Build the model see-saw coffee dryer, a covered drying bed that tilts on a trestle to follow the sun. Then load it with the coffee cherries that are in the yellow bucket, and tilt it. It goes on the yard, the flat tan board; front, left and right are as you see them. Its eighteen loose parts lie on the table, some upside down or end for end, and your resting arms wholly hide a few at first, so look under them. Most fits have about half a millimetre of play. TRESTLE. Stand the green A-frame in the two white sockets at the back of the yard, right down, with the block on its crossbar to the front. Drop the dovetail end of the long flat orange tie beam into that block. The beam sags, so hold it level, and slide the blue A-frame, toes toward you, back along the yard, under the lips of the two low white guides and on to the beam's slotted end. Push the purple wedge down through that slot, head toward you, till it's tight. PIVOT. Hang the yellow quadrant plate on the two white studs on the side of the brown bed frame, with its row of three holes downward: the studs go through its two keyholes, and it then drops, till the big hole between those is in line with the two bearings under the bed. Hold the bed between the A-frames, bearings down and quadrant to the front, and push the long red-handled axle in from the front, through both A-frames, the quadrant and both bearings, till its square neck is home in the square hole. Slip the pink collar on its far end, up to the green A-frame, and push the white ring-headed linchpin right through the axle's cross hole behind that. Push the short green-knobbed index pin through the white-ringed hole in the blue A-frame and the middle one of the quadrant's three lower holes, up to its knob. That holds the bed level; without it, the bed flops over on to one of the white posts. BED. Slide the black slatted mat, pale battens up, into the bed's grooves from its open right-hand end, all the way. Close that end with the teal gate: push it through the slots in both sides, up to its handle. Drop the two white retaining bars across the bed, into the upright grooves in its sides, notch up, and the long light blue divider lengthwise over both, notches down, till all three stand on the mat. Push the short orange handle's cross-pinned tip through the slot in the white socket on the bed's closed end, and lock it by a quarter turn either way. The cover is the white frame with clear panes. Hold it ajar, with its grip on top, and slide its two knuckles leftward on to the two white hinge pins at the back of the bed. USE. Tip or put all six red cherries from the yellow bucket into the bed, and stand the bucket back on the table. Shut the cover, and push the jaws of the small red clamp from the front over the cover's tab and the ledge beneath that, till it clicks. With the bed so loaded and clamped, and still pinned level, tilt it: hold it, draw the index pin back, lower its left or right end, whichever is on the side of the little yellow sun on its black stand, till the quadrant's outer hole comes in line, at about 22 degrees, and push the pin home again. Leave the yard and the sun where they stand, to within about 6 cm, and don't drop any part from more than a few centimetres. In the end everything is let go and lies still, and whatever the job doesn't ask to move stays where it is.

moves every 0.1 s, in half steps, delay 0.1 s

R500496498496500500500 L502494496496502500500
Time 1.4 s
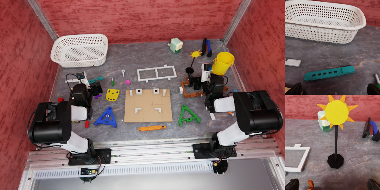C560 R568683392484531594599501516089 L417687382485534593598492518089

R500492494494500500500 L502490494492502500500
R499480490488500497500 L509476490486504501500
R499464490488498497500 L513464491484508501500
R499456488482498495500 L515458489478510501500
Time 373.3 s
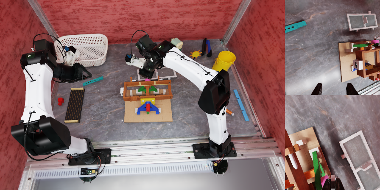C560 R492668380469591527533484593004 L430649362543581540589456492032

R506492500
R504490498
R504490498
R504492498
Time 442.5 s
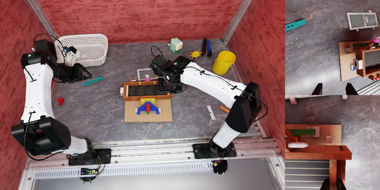C560 R524672359504596527600495503008 L431649361543581539589456493031

R484502505
R486502503
R500500500500500500492
hold
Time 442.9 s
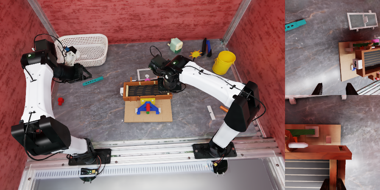C560 R524672359506596526600493503008 L431649361543581539589456493031

hold
hold
R502502500500500500524 L494502506494492498520
R504502500500500500525 L489502509486484495520
R504502500500500500519 L479516519475470490510
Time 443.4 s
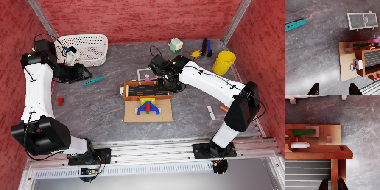C560 R523672359505596527600494503021 L431649361543581539589455494045

R512502499 L468530526465460488500
R512492493 L460552530455446485500
R513482489498502494500 L456562531447436485500
R511470487498502494500 L456566533445430487500
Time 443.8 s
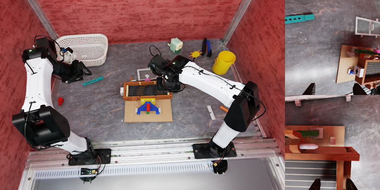C560 R522672359503596527600496503031 L427654365542585534585451519050

R511458487 L454566537445426487500
R515446487 L454570535445422489500
R521442483498502494500 L452572535446420491500
R543440491496504496500 L454574537448418493500
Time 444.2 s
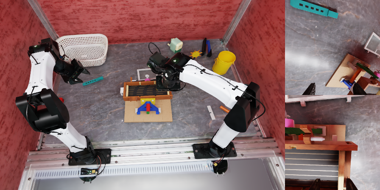C560 R520666358502596528600497504031 L421665371538589523568456559050

R562442496496504498500 L455574541450416493500
R586444497494504500500 L459574544452414495500
R604438500494504504500 L461574546454414495500
R613438495491500510500 L467574548456412495500
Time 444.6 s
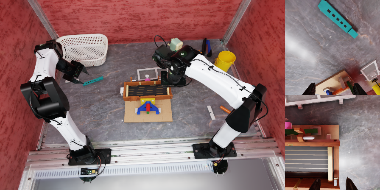C560 R527659359502597526600498500031 L416676378535592516537471588050

R617444489489496513500 L473576550458412496500
R609460482487490517500 L483572549462414494500
R600472476485486519500 L491570550466418494500
R582484473485480523500 L499562546474428494500
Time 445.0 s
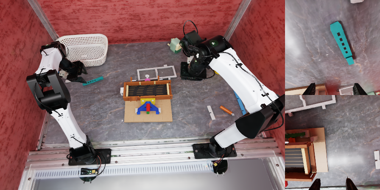C560 R545651361494597524600507495031 L412687387533594513496488599050

R568492474486478527500 L507556547478438495500
R555494483492476532500 L514552537484454495500
R545492491500474536500 L514548529488466497500
R540486506512474537500 L511538517490478497500
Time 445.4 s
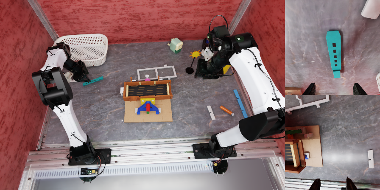C560 R556649361483597519598518497031 L412693393532594514470496595050

R537482518522474539500 L508530504490488499500
R534482534532476536500 L506528494490494499500
R531484544538476532500 L507526490490496499500
R520494537535478524500 L507526488490498499500
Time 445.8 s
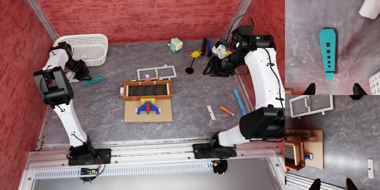C560 R567648366464590525593536504031 L413695397531593518462495592050

R510502529529482518500 L507524486488500499500
R499502514519486511500 L507522488490500499500
R496498506514490507500 L505518488490500499500
R496490500510492505500 L503508490494500500500
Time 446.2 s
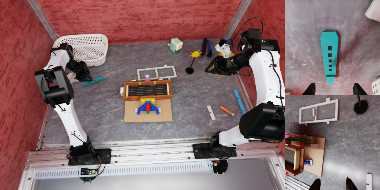C560 R569650371456584532590542514031 L413697396531594515462498592050

R498492496508494504500 L500500492
R498494492504496504500 L500498494
R498494492
R498496492
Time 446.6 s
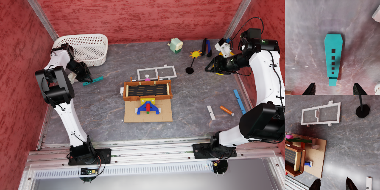C560 R569649371454582533589543517031 L414698395531594513461500592050

R498496492
R500498494
hold
hold
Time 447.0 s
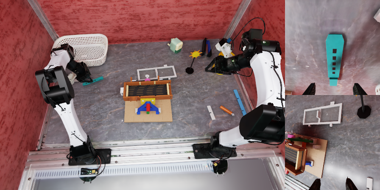C560 R569648371453581534588543519031 L414698395532594513461500592050

hold
hold
hold
hold
hold
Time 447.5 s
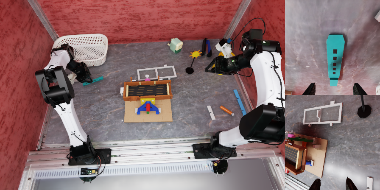C560 R569648370453581534588544518031 L414698395532594513461500592050

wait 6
L506512504
L512522507
L514524509
L513524513
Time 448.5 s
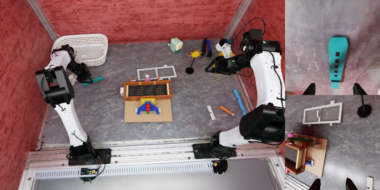C560 R569649370453581534588544518031 L414700394532594512462501592050

L509524515
L507526512
L503522512
L505524510
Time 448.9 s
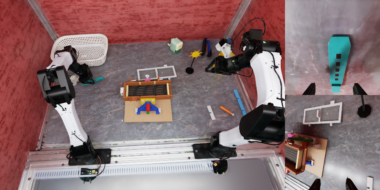C560 R569649370453581534588544518031 L416702395532594513462500593050

L505526510
L506526508
L506526508
L506526508
